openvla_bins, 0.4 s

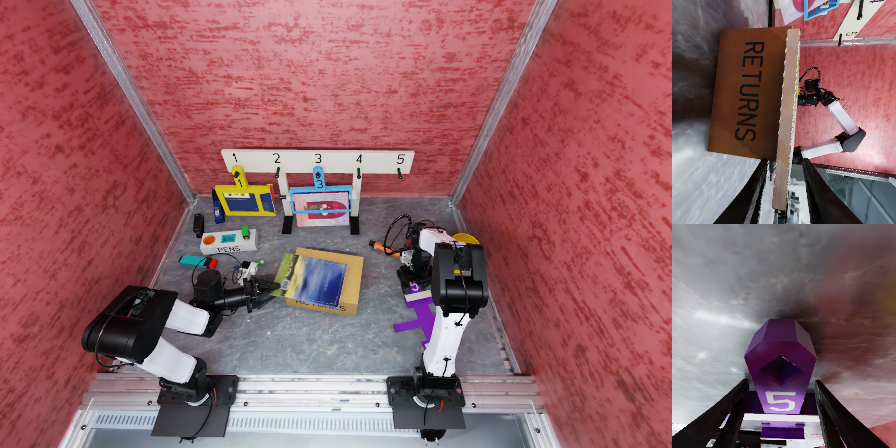R 264 216 944, 3 76 65, 97 -17 15, 64. L -182 197 836, 93 -14 33, 16 -66 -73, 38. Camera 881, 0 -63 -77

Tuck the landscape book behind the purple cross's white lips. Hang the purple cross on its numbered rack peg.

129 128 127 129 128 128 60 128 129 127 128 130 130 0
